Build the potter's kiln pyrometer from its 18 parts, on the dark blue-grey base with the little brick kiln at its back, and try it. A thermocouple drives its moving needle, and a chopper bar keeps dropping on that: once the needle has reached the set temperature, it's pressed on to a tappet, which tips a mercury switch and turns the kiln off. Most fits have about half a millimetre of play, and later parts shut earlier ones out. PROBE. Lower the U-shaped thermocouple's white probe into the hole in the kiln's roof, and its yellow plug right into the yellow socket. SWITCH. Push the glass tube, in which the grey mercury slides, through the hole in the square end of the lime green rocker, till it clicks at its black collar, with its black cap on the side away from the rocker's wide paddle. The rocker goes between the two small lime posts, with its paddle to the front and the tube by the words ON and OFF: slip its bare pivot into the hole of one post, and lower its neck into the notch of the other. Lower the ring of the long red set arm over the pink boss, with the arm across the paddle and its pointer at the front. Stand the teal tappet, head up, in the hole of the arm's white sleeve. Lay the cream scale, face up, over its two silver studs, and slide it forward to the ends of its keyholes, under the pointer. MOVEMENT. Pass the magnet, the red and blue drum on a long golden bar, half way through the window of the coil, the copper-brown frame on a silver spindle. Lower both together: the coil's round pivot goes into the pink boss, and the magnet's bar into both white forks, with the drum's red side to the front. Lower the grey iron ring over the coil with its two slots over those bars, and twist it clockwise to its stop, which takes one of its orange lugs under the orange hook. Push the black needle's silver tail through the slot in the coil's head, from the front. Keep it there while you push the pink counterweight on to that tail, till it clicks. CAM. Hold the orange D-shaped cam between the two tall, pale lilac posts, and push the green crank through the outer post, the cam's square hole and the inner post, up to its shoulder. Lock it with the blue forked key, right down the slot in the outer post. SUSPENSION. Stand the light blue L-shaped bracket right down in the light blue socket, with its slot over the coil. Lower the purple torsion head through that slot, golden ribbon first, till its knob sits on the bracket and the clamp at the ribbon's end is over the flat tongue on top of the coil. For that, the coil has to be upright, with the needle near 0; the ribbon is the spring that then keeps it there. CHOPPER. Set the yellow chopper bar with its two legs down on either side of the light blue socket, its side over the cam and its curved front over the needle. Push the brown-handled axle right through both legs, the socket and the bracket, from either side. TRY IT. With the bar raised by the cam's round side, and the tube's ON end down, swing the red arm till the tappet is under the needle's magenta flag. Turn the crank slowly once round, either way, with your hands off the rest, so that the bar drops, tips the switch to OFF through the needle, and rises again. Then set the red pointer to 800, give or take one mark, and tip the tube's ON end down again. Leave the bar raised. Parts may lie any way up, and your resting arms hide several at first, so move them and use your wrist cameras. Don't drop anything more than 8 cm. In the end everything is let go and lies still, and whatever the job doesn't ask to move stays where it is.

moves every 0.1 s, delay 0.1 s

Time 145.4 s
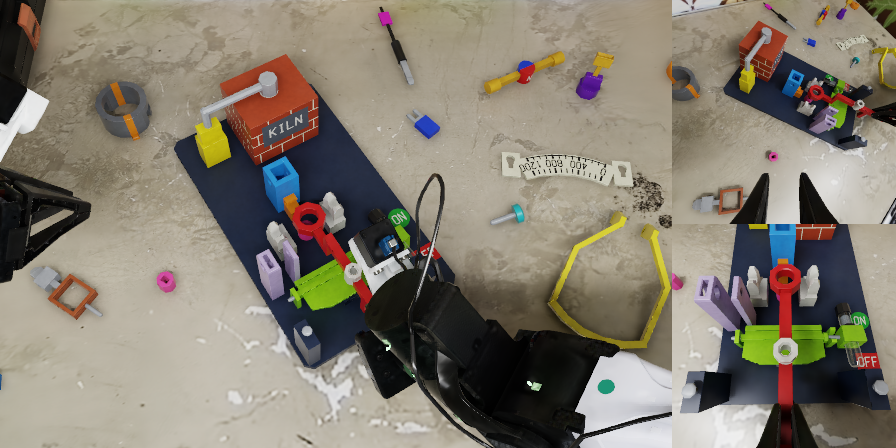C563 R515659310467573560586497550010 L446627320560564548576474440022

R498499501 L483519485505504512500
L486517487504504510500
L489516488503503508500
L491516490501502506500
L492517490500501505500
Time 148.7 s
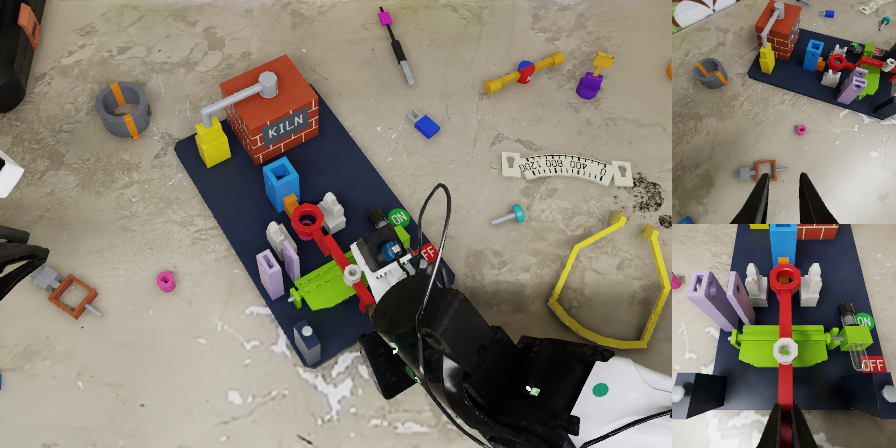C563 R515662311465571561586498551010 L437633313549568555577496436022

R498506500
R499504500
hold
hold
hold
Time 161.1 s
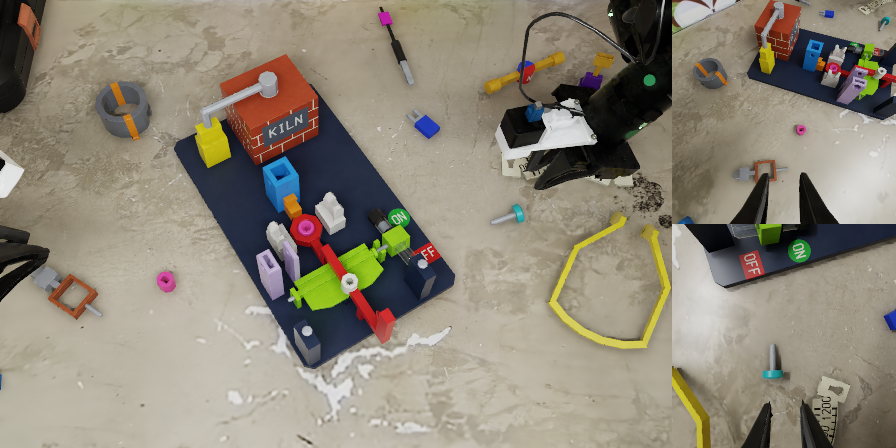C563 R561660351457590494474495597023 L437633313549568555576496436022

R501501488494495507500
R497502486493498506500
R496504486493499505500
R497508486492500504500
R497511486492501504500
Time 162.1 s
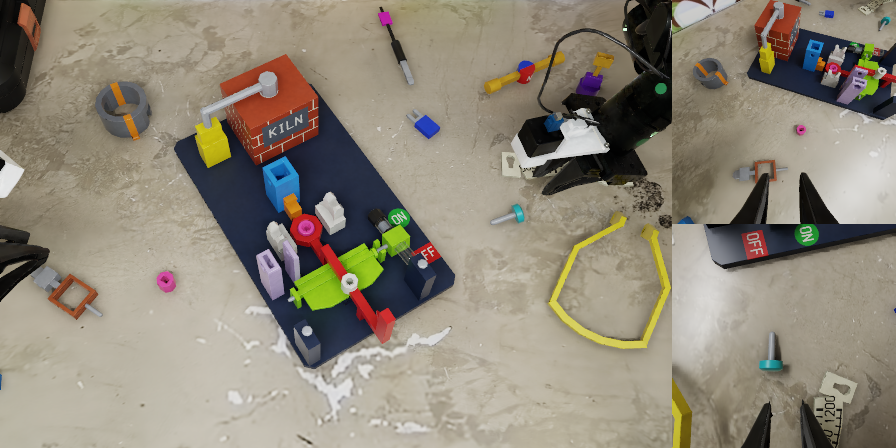C563 R563665352452588492471493595023 L437633313549568555576496436022

R498502487492501503500
R498501487492501503500
R498501486492501503500
R498500487493501503500
R498499489494501502500
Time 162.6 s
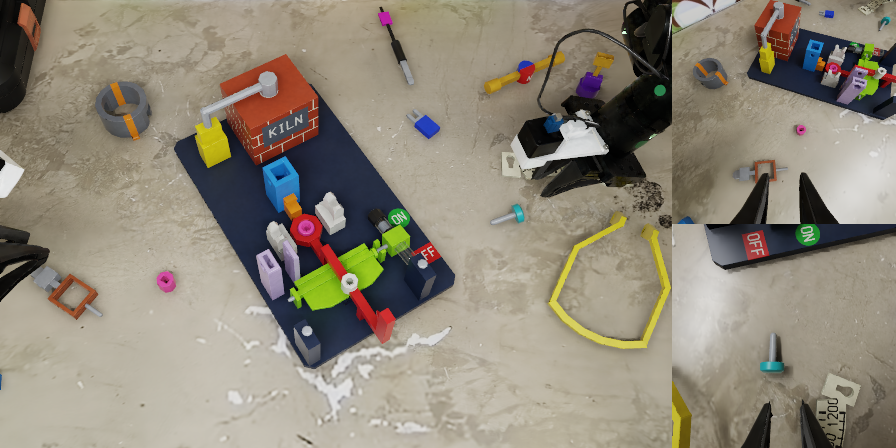C563 R563666351451587491471494596023 L437633313549568555576496436022

R498499491495500501500
R499500494497500500500
R499500497
hold
hold
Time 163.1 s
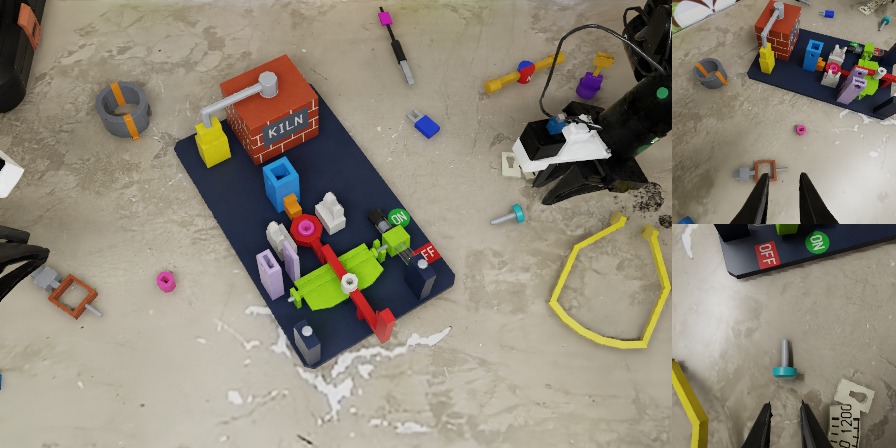C563 R563666349450586487472498596023 L437633313549568555576496436022

hold
hold
R497502502501501499525
R494504502501502499525
R494506504502503499513
R493506506504502498500
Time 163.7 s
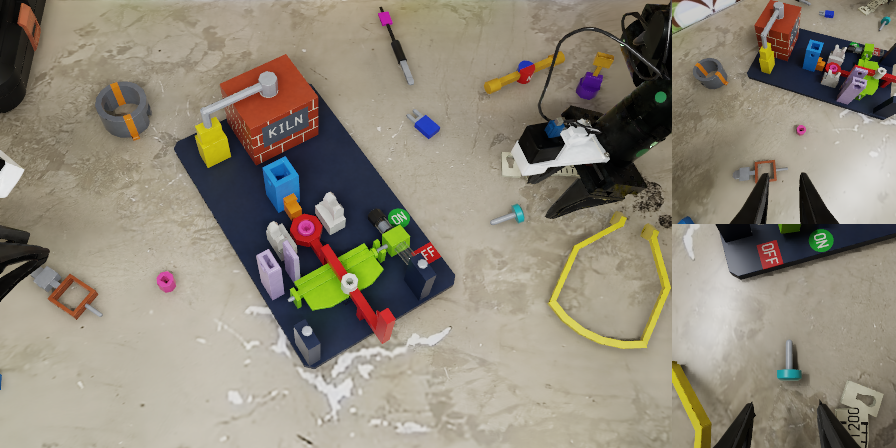C563 R563667348450586486472500596047 L437633313549568555576496436022

R490509508505501499500
R489511508506501499500
R489511508506501499500
R491507509506501500500
R493504509505501500500
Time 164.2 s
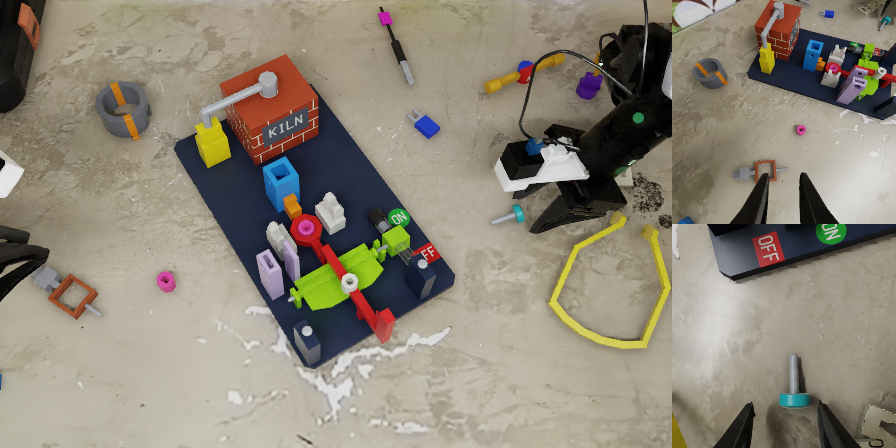C563 R560673346451586485474502596048 L437633313549568555576496436022

R494502508504500500500
R494503505
R493505503
R493506501501500500500
R497503504502500500500
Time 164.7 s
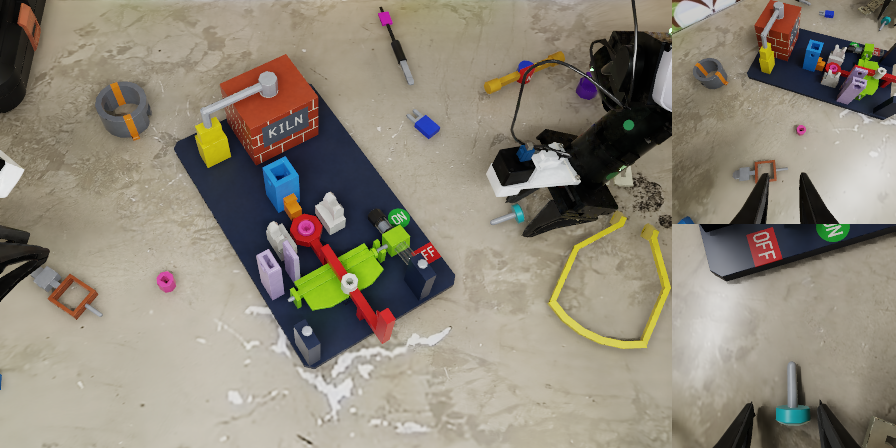C563 R559675346451586486474501596048 L437633313549568555576496436022

R500501507504500500500
R501500507504500500500
R500500506504500500500
R500500506503499500500
R500499506503499500500
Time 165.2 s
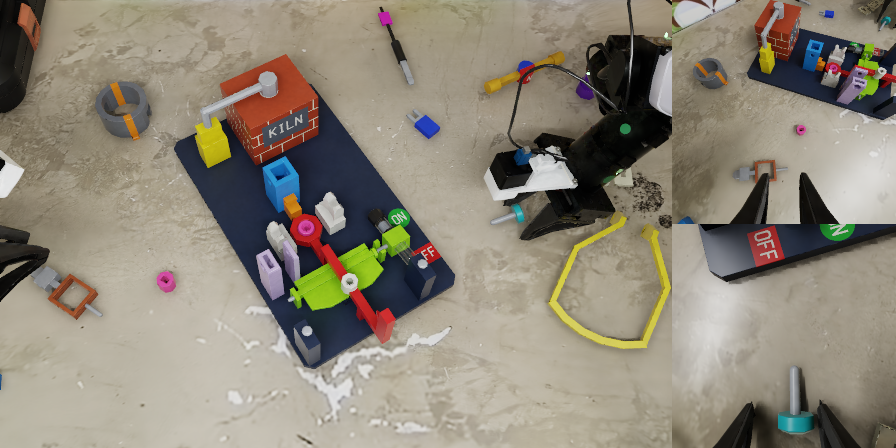C563 R558676346451586485474501596048 L437633313549568555576496436022

R500499507503500500500
R500499506503500500500
R500499506503500500500
R500499505
R500498503
R500498502
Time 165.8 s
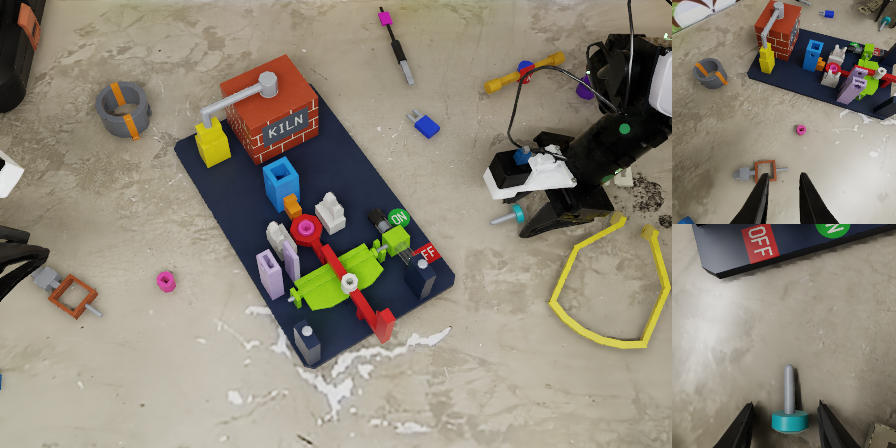C563 R558676347451586487474499596048 L437633313549568555576496436022

R500498502
R500498502
R500498501
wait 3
R500499500500500500460
R500499500500500500460
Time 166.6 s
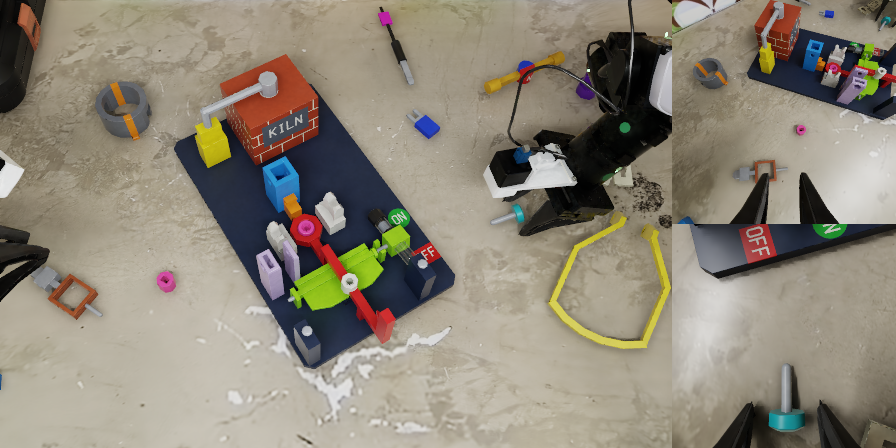C563 R558676347451586488474499596038 L437633313549568555576496436022

R500499500500500500471
R500499500500500500480
R500499500500500500480
R500499500500500500480
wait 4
R500482497499500500490
R499465494497500500490
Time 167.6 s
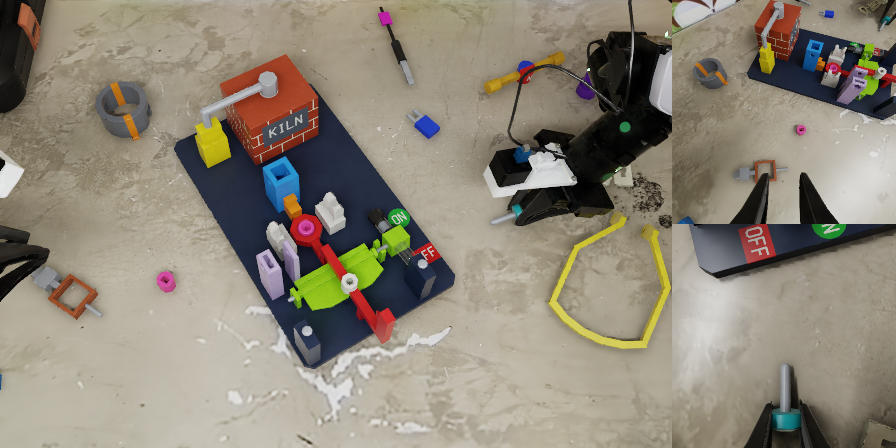C563 R558676347451586488474499596021 L437633313549568555576496436022

R499445493496502500490
R498432491496504500490
R492443490492511499490
R487459489487518498490
R482481488483523498490
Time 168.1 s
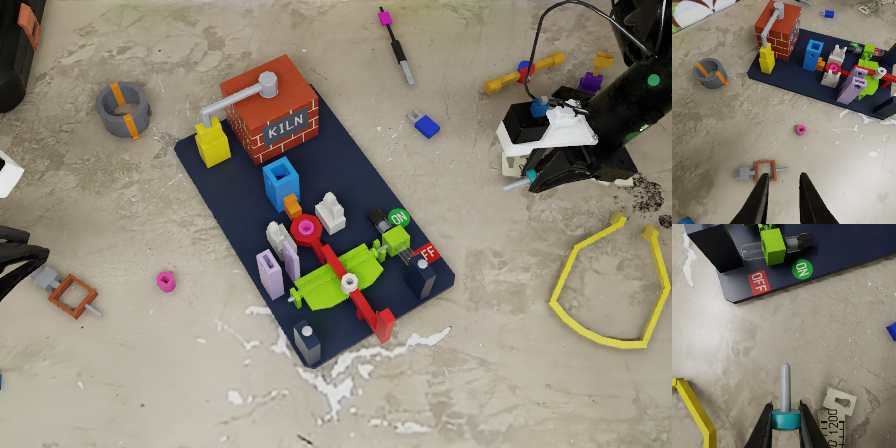C563 R558659349451586490476498597021 L437633313549568555576496436022

R479493490481526498490
R480494492482527497490
R480493492483527497490
R481492492483526497490
R480491492484526497490
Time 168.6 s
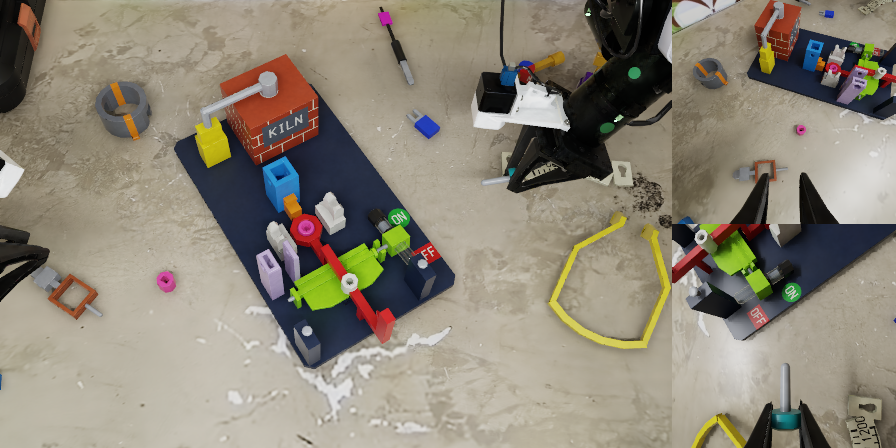C563 R552656346451586486507520598021 L437633313549568555576496436022

R481490492484526497490
R480490492484526497490
R480490492485526497490
R480491492485526497490
R481491492485526497490
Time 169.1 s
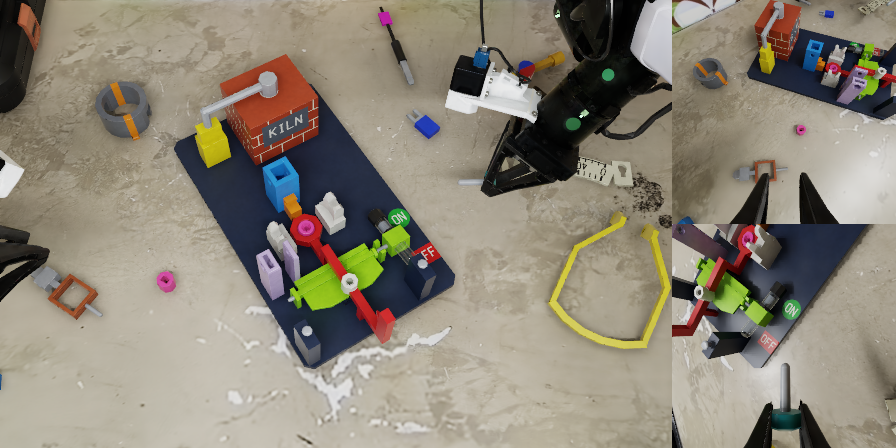C563 R545655343451586483535537586021 L437633313549568555576496436022

R481492492484526497490
R481493492484526497490
R481493492485526496490
R481493492485526496490
R481492492485526496490
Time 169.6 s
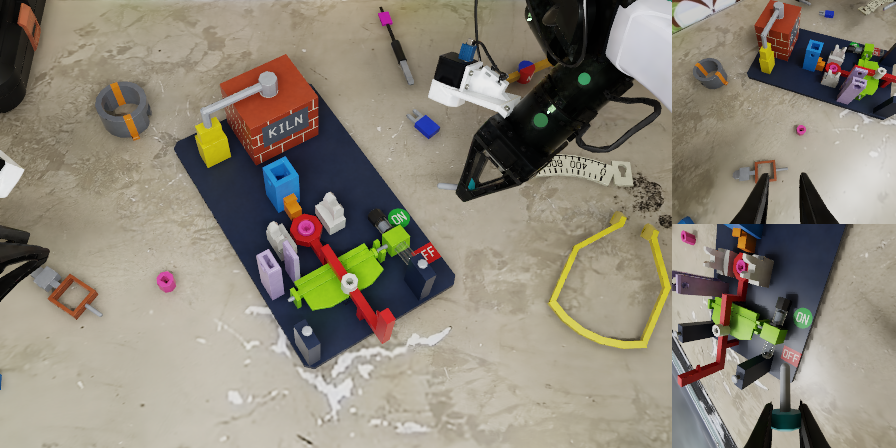C563 R540654340451585480558548566021 L437633313549568555576496436022

R481492493486526496490
R482493493485525496490
R482493492485525496490
R482493492486525496490
R482492492486525495490
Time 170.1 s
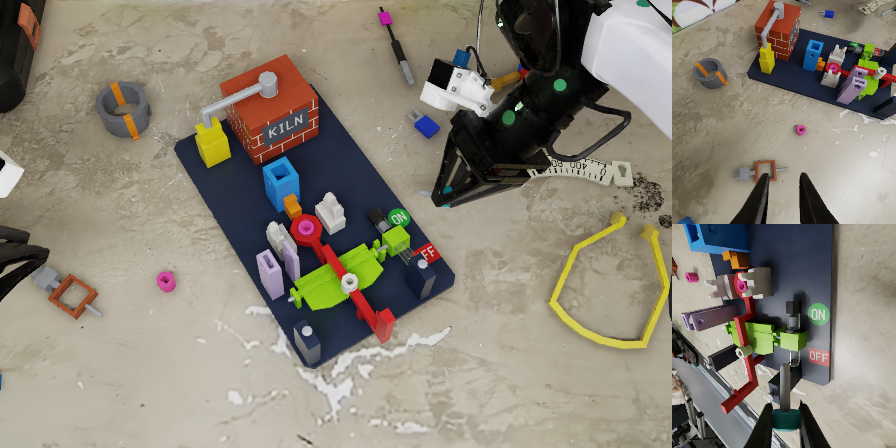C563 R532652335451584477578554532021 L437633313549568555576496436022

R482492492486525495490
R482492492486525495490
R482493492486525495490
R483493492486524495490
R483493492486524495490
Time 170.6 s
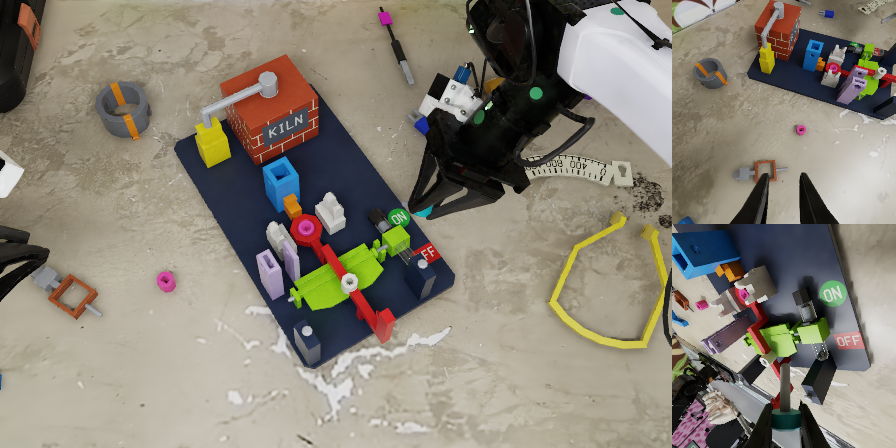C563 R526650331451583474586550498021 L437633313549568555576496436022

R483493492486524495490
R483493491486524494490
R483493490486524494490
R484494490485524494490
R484495490485524494490
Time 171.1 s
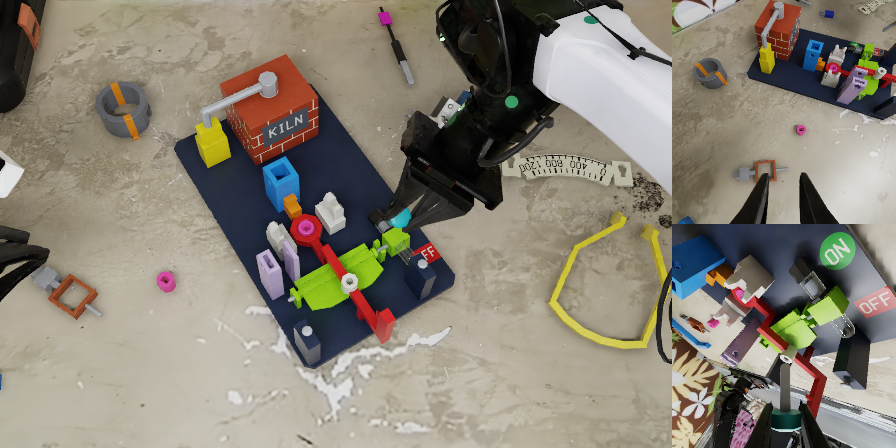C563 R519649326451582471585539465021 L437633313549568555576496436022

R485495491485524494490
R485495490485524493490
R485495490486524493490
R485495489486524493490
R485495489486524493490
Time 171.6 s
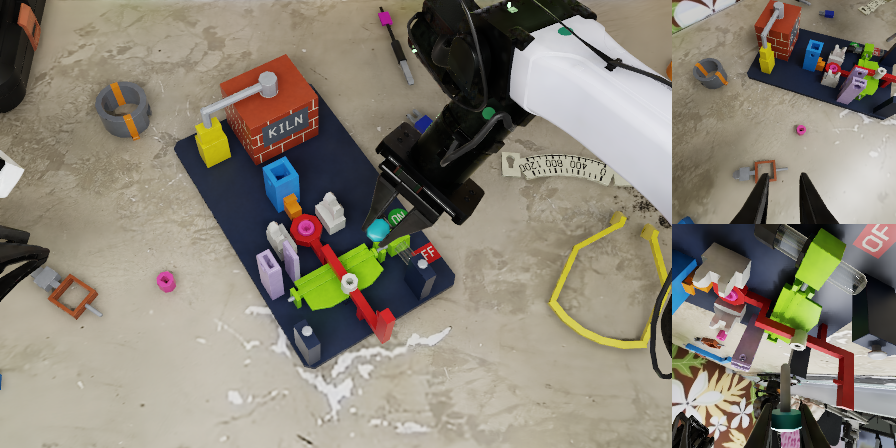C563 R514648322450580468576523440021 L437633313549568555576496436022

R484496490486524493490
R485498491487522493490
R489498494491517495490
R494502497495511496490
R497505498498507498490
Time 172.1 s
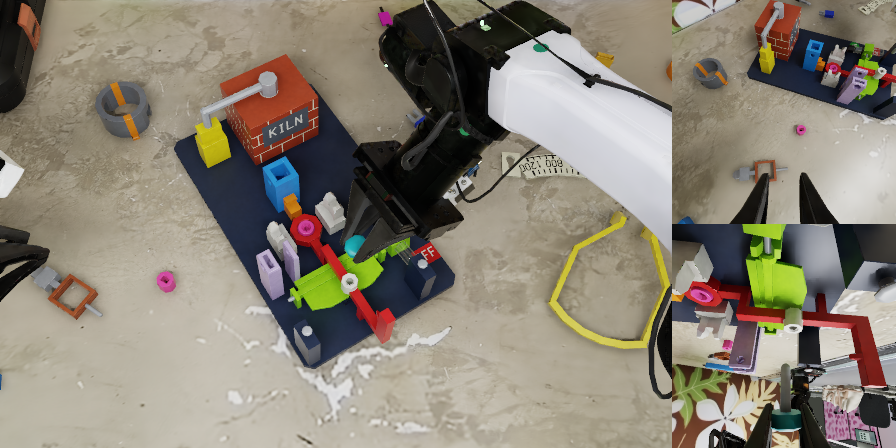C563 R507647317449579466559503419021 L437633313549568555576496436022

R498507498500504499490
R498508497500502499490
R498507498
R497507498
R498507498501501499490
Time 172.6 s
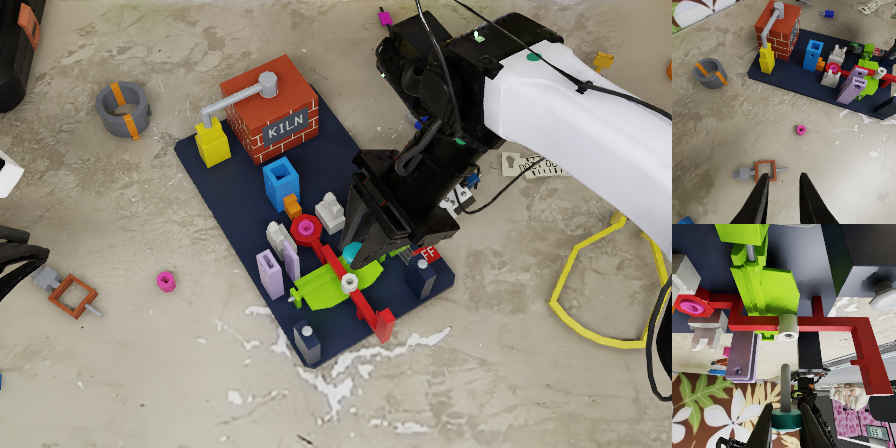C563 R507649317449579465555499417021 L437633313549568555576496436022

R498504498
R498502500
R499502500
R499502499
R499502499
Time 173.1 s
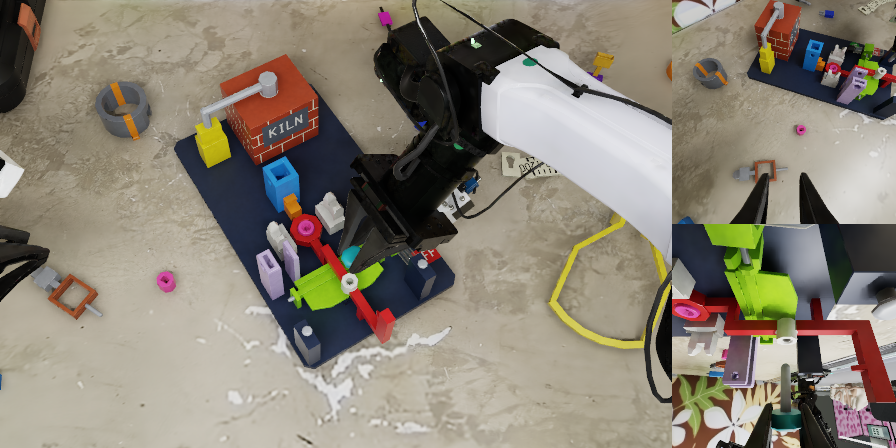C563 R507650316449579465555498416021 L437633313549568555576496436022

hold
hold
R501498501
R501498501
hold
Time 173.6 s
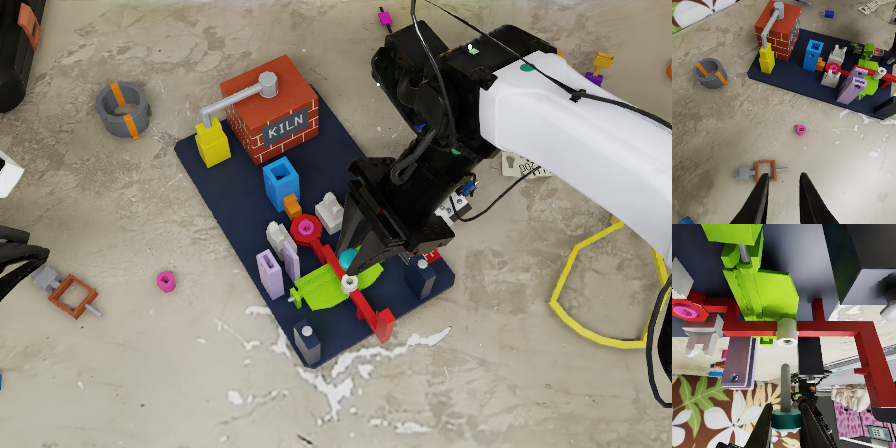C563 R506651316449579466555499416021 L437633313549568555576496436022

hold
hold
hold
hold
R500504499497500503490
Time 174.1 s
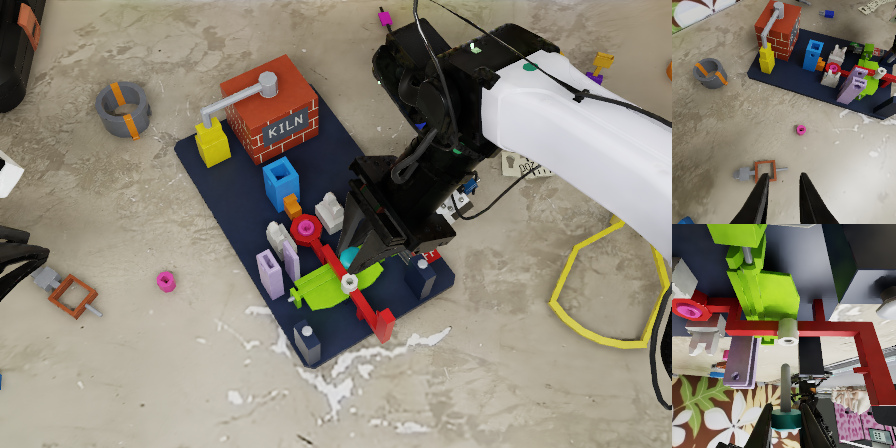C563 R506651316449580467554500416021 L437633313549568555576496436022

R500506499495499507490
R500508498493499510490
R498508499493499511490
R498507501494499509490
R497506502496499506490
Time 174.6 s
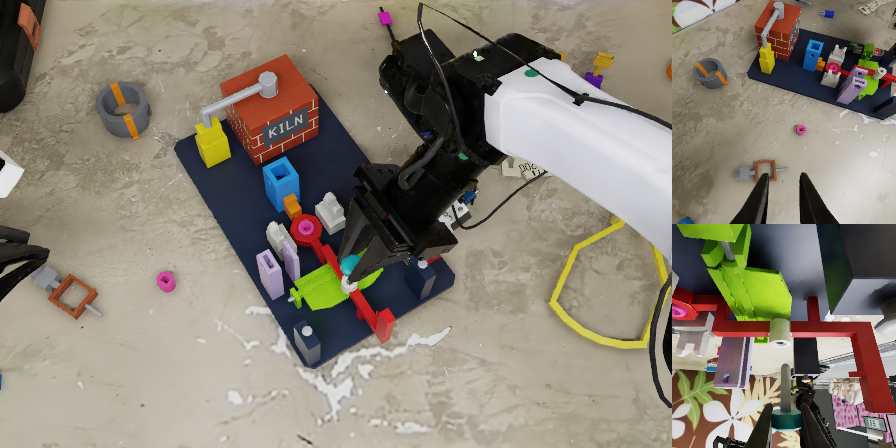C563 R507652315446576463555499417021 L437633313549568555576496436022

R497507502496499504490
R498508502496500503490
R499508502497500502490
R499508503497500502490
R500508502497500501490
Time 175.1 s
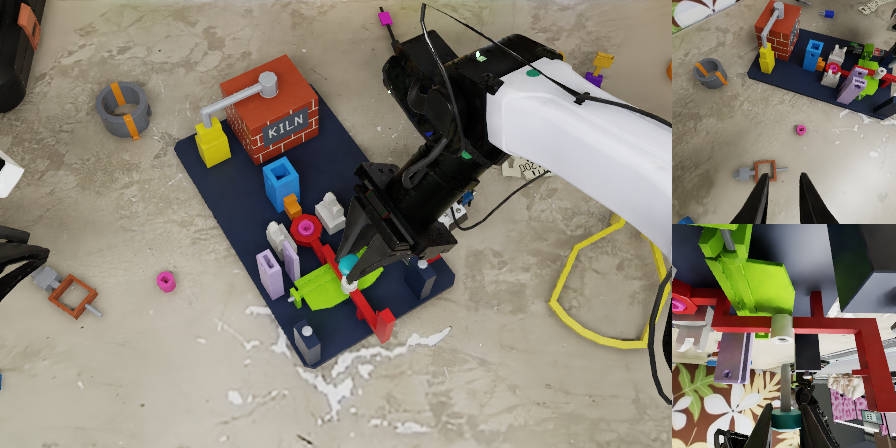C563 R506651314443573462555500417021 L437633313549568555576496436022

R500505502
hold
R499497501
R499497501
R499497501
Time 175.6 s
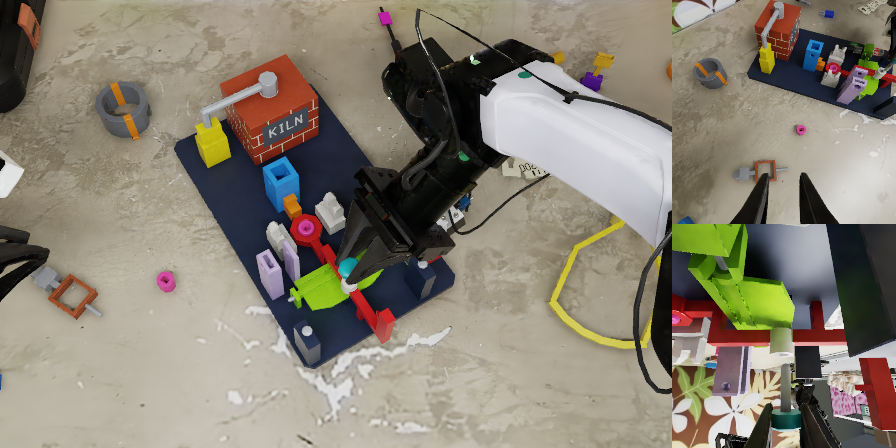C563 R506654315443571460556498417021 L437633313549568555576496436022

R500497501
R500498501
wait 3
R501501501
R502503502500501501490
R502503502
R502503501
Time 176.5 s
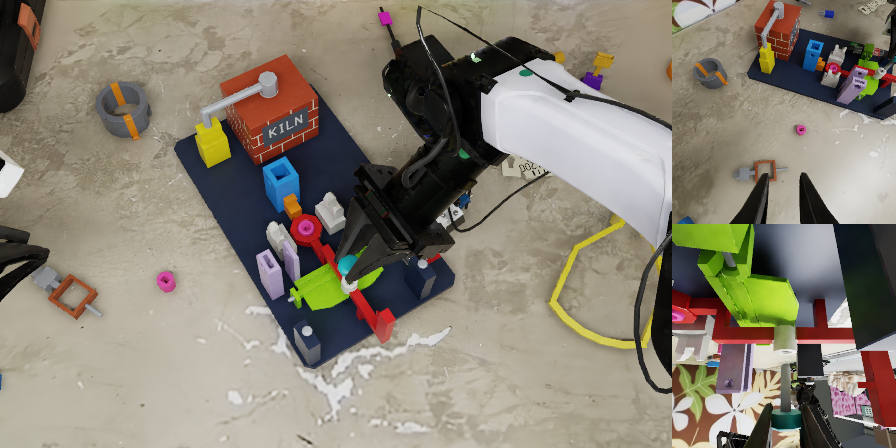C563 R506653316442571460555498417021 L437633313549568555576496436022

R501503499
R500503498
R500504498
R500504498
R501503498
